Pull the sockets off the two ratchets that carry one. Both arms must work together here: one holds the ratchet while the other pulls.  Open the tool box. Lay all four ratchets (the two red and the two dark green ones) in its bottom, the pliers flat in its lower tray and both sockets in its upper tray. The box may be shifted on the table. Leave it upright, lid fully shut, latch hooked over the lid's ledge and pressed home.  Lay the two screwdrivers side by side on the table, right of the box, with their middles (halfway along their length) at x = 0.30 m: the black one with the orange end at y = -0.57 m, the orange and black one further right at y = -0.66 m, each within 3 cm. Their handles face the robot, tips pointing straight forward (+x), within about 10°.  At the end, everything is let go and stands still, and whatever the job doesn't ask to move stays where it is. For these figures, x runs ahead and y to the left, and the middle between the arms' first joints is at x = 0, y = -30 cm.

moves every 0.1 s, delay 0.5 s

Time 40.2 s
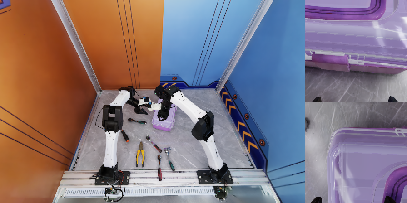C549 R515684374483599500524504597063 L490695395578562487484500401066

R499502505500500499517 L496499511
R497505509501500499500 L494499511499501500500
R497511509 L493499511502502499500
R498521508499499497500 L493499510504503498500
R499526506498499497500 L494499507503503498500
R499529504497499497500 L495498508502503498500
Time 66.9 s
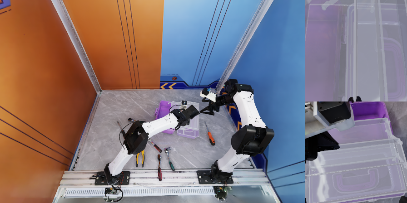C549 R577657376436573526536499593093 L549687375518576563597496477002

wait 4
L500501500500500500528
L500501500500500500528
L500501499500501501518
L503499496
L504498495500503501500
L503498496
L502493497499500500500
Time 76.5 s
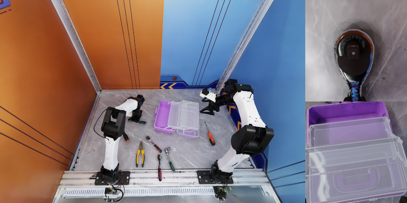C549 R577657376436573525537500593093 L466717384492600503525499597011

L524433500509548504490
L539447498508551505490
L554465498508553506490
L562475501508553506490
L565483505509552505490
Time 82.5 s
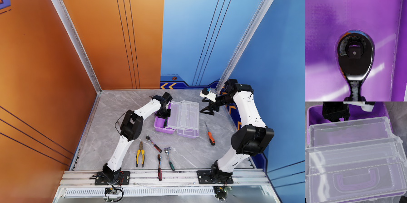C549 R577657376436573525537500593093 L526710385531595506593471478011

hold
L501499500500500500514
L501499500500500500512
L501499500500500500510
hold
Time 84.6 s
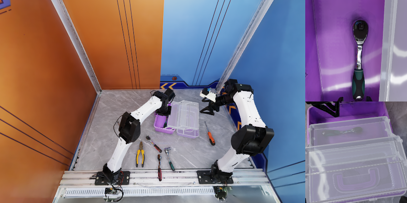C549 R577657376436573525537500593093 L520690378515597518597489478022

L485491425501492502500
L484493425500492502500
L482495425499492503500
L479496425498491505500
L478497433498491505500
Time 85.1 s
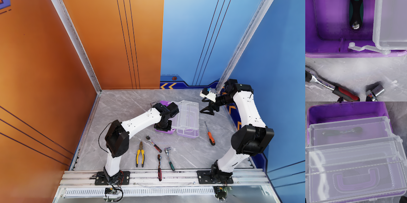C549 R577657376436573525537500593093 L516688344508599512598494479022

L478498441499491506500
L477500459500491506500
L479500472500492505500
L480500488501493505500
L482500497502495504500
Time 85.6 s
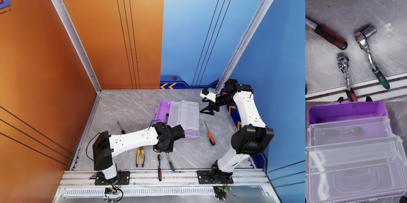C549 R577657376436573525537500593093 L515686311508599509598494481022

L483500501502496504500
L484500502503498504500
L484500502503498504500
L484500503503499504500
L486499503502499503500
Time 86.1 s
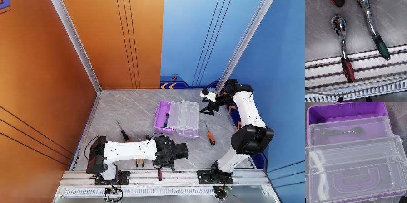C549 R577657376436573525537500593093 L514686299506600507599495487022

L491499502502500503500
L495500501
L498501501
hold
hold
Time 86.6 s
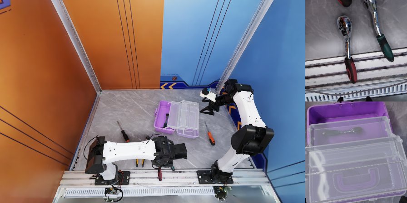C549 R577657376436573525537500593093 L511686299504600509599497489022

hold
hold
hold
hold
L501518501499498500505
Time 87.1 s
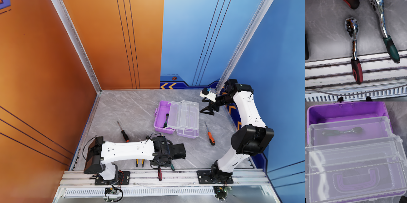C549 R577657376436573525537500593093 L510685300503599510599499489022

L501535503499497500505
L500551505499495500500
L505556507500493497500
L511550508500494495500
L515544507500495494500
L517535506500497493500
L515531504500497494500
L512526504500498495500
L510523503500498496500
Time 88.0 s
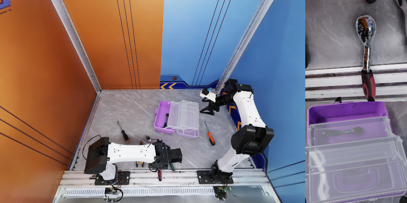C549 R577657376436573525537500593093 L505703300497600509600504492026

L508516503500498497500
L505510503
L505505503
L503503502
L502503502
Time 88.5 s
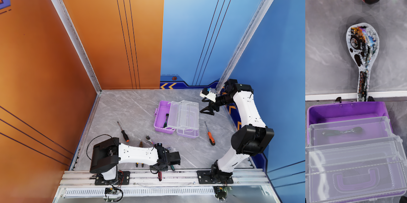C549 R577657376436573525537500593093 L508714301501600510600500494026

L501504502
L501503502
L500503501
hold
hold
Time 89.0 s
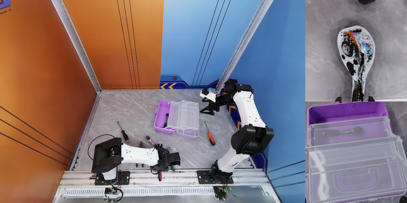C549 R577657376436573525537500593093 L509716301501599510600499495026

hold
L500500499499500500474
L500500499499500500474
L500500499499500500486
L500500499499500500486
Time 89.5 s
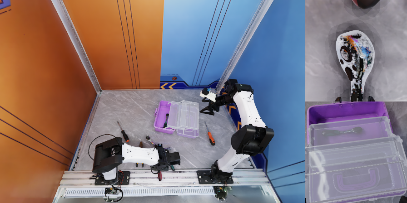C549 R577657376436573525537500593093 L509717301502599510600499496026

L500500499499500500486
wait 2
L499487499
L499474499
L500454499500501499490
L502435500502503498490
L504423512504504496490
L500421523506506497490
L496443548507506500490
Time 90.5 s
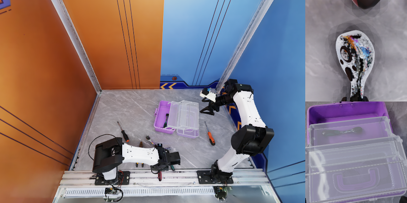C549 R577657376436573525537500593093 L508716301500600509600500496015

L495463569508508502490
L496479583508509503490
L502487587509511503490
L508489586509514502490
L511486586510515500490
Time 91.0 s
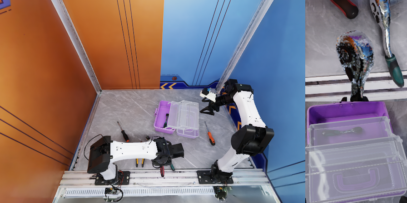C549 R577657376436573525537500593093 L512694307505599510600495496015

L513484588510514499490
L513483589511514499490
L512483585510513499490
L510484579509512500490
L508485564508511501490
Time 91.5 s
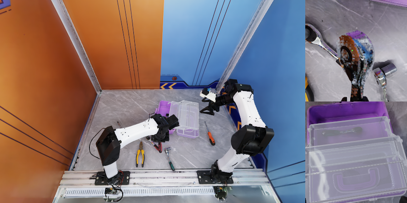C549 R577657376436573525537500593093 L510692340502599513600499494015

L507485551507510501490
L505486534505509501490
L505486525504508501490
L503486516504506500490
L502487511504505500490
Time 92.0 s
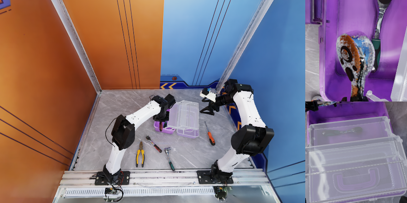C549 R577657376436573525537500593093 L514691375505598520599498486015

L502488508503504500490
L504487509504504499490
L505487508504503498490
L503488505504503499490
L504487505504502498490
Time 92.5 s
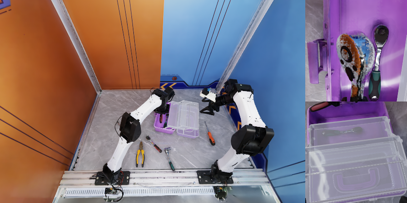C549 R577657376436573525537500593093 L514690385505598521598499481015

L505487506505502498490
L505487506505502498490
L504489506505502498490
L503492504504502499490
L502494503503501499490
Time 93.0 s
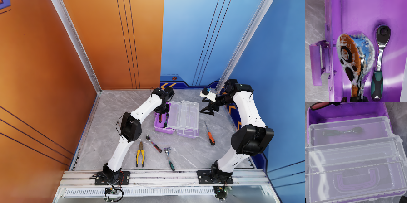C549 R577657376436573525537500593093 L514690385504598520598500480015

L502494503
L502495502
L501495502
L500495502
L500495501
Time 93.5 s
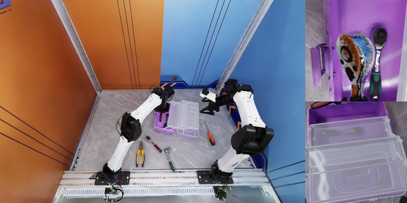C549 R577657376436573525537500593093 L515689386506597522598499478015

L500496500
L500496500
L499497500
L500497500
L500497499
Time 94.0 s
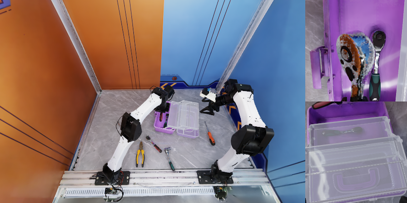C549 R577657376436573525537500593093 L515689387506597523597499478015

L500497499
L499497500
L499497500
L500497500
L500497499
L500497499
L500498499
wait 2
L499502500
L499502500
L501517499497500502490
L504532499494500503490
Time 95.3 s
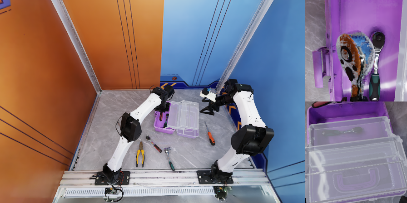C549 R577657376436573525537500593093 L515687387507597524598499478015

L505547499491500504490
L505562499488500505490
L505568498487500505490
L505566497488500504490
L504557496489500502490
L503553496490500501490
L505548495490500497490
L507545493490501495490
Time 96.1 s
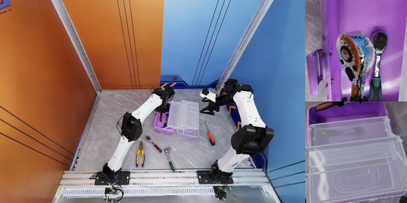C549 R577657376436573525537500593093 L516695388504598520597500478015

L509539492490501491490
L512530494491501488490
L515522494491501484490
L519512495492501482490
L519505495494501482490
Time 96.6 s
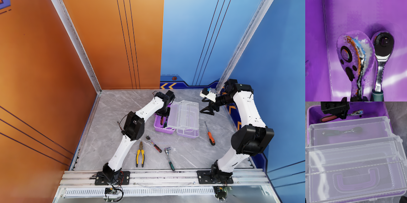C549 R577657376436573525537500593093 L518706387506599514597497477015

L518502494495501483490
L515502493495501487490
L512502494496501490490
L508503496496500493490
L505504495496500495490
